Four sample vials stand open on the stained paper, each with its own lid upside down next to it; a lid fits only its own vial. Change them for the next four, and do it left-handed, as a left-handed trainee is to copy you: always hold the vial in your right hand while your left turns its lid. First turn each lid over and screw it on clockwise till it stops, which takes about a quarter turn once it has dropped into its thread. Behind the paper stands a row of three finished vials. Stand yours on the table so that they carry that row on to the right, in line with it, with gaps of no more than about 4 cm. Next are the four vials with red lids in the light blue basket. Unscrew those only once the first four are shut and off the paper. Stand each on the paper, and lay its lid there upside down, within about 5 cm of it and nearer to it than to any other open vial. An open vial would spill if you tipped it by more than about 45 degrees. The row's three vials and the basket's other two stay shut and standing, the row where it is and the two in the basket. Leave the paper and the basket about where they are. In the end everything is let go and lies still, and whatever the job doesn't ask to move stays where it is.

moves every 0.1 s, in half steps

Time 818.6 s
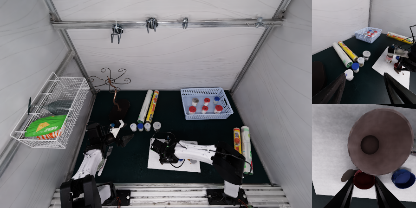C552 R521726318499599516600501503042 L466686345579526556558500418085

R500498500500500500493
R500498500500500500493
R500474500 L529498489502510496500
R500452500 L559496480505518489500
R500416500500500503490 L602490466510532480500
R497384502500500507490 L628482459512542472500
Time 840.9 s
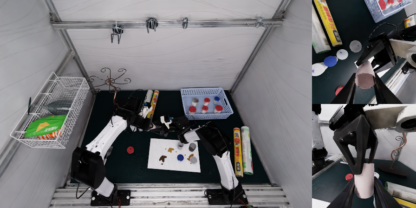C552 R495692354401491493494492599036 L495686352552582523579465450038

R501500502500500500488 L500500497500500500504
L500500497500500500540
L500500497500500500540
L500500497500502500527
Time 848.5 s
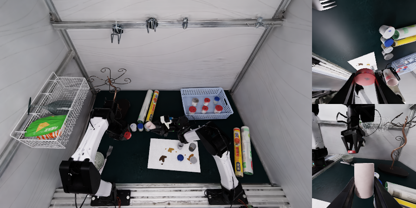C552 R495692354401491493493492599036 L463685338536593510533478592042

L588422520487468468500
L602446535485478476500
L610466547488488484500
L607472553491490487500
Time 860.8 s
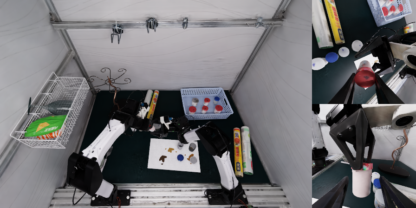C552 R495692354401491492493492599068 L493685351551581529583463458042

L505494504509518499504
L504494505510518497500
R520500503 L496494505509514499490
R540502504 L487494507506510498490
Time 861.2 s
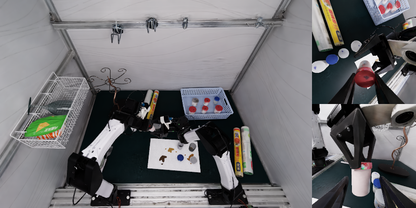C552 R495692354401491493493492599068 L493685351552580528580465452042

R569502500495504496500 L490498510506512501504
R591500489491508491500 L495498511507518503500
R604478470482520478500 L538510525513538515490
R605448457479532468500 L574522538519556523490
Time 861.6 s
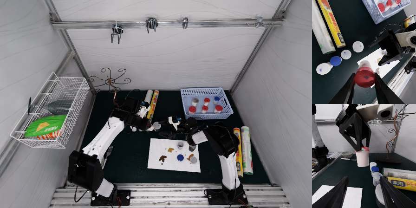C552 R510694353400499502502502600068 L494685354552582526577470443042

R610442448471544457500 L609536552525574534504
R613464451463554445500 L625546551529584543500
R625520452446562435500 L622550553529586548490
R637568448432570426500 L612552550531586549490
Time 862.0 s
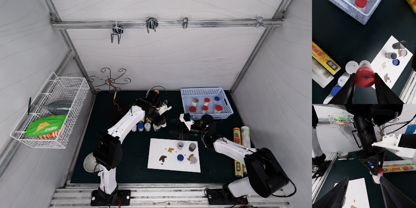C552 R526677346405518527529506596068 L516691363545588517550491414042

R654606436420576420500 L585562540522574548504
R666618423415580416500 L559572527513562545500
R675616414414582414500 L519586509499542540490
R679602413417582415500 L492592499488528535490
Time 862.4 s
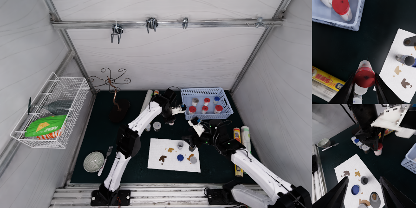C552 R548686338435560546567517572068 L528700369533594512523504403042

R677588414422582418500 L476590490484516529504
R677578410427580422500 L477580492485510521500
R648560418440566437500 L478566494489506513490
R616542432455552451500 L480554497493504507490
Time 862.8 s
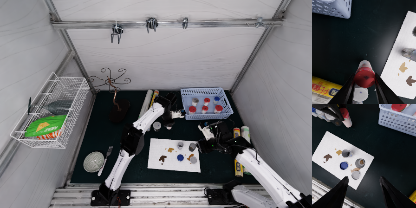C552 R570695329477589538591507540068 L526710368525597505518500402042

R574524452472532468500 L485548496496502505504
R542512470484518482500 L487536502
R523502481491510491500 L490518507501502502490
R512498489496506498500 L494502512
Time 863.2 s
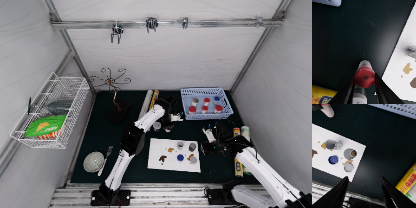C552 R576698325489594532595500531068 L525716366522597502517498402042

R507496493 L494498509504500499504
R505496494 L494498509
R504496495 L494498509502500499490
R502496496 L492498506
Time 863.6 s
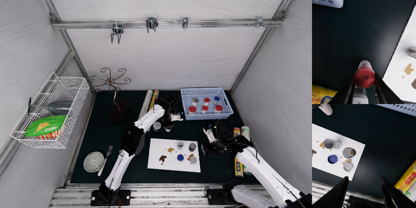C552 R577698324490595530596500530068 L525716367523597503517499402042

R500496497 L492498503500500500504
R499496498 L497498502
L500498500500500500490
hold
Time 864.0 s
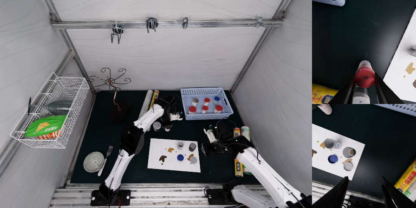C552 R577697324490595531596500529068 L524716368523597503518499402042

L502498499500502500504
R468510496497506500500 L502502499
R437520491492512499500 L503504500502500499490
R392534484484522499500 L503504500502500499534
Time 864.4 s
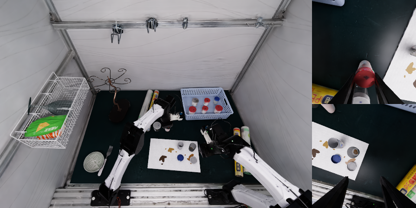C552 R571699322491596528596501529068 L524716368523597503517499401047

R371544485482536498500 L502504499500500500535
R363546485482544498500 L500502497500500500523
R366546488484550499500
R399536494490546500500
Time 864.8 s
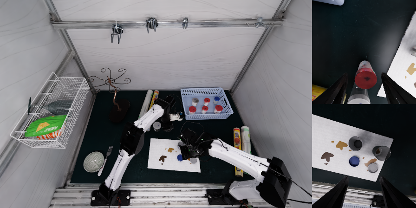C552 R548706318496598517599501517068 L524716368523597503517499401076

R428526495493538500500
R467516499497528500500 L502482499
R490510500499516498500 L500468500
R500510497499508496500 L501440502505500496500
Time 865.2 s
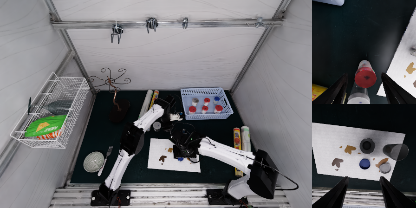C552 R541707319496599516600503504068 L524715368523597503517499401076

R503510498499504496500 L501420502510500493500
R503510498 L489412485513500491500
R505510496498500494500 L479402471517500486500
R503510498 L460406455520498480500
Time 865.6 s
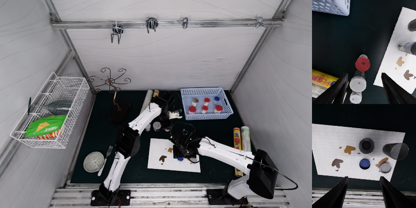C552 R541708319497599516600503502068 L521703364526596508517503402076

R503508498 L450414455523496474500
R503504498 L428436465525488460500
L414450476528484443500
L395462484529478427500
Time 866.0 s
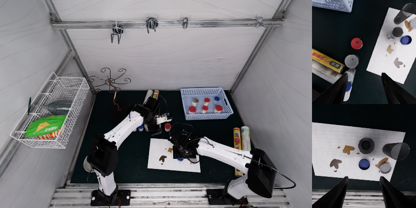C552 R541709318498599516600501503068 L504695353539590519527509404076

L393458491534476417500
L398450495538476409500
L399444494541480406500
L404440490541484409500
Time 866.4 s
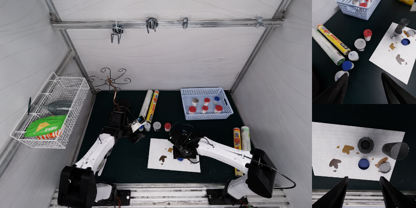C552 R541709318499599515600501503068 L479694347563565542551507414076

L405438487542486411500
L435440488536496427500
L459444488531504443500
L494446495523512464500
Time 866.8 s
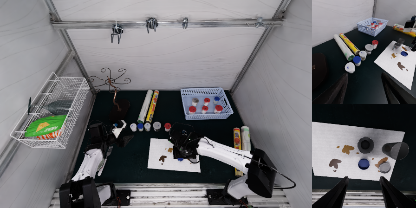C552 R541709318499599515600501503068 L464690346573536558562500422076

L506458495518514477500
L510470497509512486500
L508482497506508491500
L506490498503506493500
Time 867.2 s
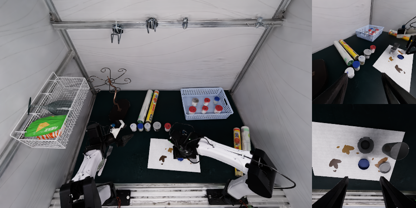C552 R541709318499599515600501503068 L465687345577529557560501420076

L504492499503504493500
L503496500501504494500
hold
hold
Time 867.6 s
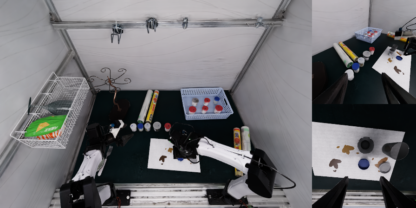C552 R541709318499599515600501503068 L466685345578526556558501419076

L500504500
L498504501
hold
hold
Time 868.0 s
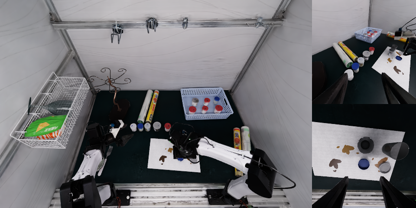C552 R541709318499599515600501503068 L466686345579526556558500418076

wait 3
R500514500
R500530500
R497552500
R500572497
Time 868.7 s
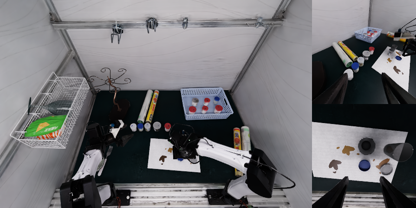C552 R541712318498599516600501503068 L466686345579526556558499418076

R500578497
R498572501
R495558504
R495550504
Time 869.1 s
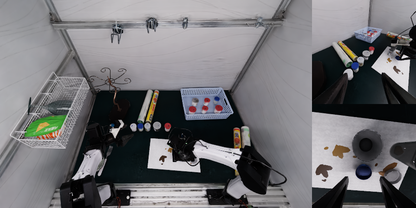C552 R541721318499599515600500503068 L466686345579526556558499418076

R497540502
R500534500
R503524498
R505520496
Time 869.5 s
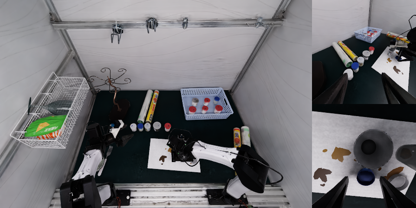C552 R540724319498599516600502503068 L466686345579526556558499418076

R508518494
R510518493
R510518493
R510518493
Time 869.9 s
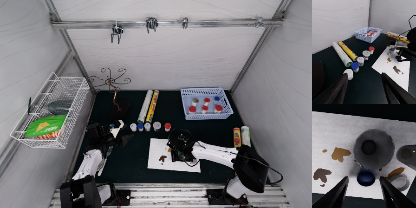C552 R540724319498599516600502503068 L466686345579526556558499418076

R508514494
R505510496
R502504499
hold
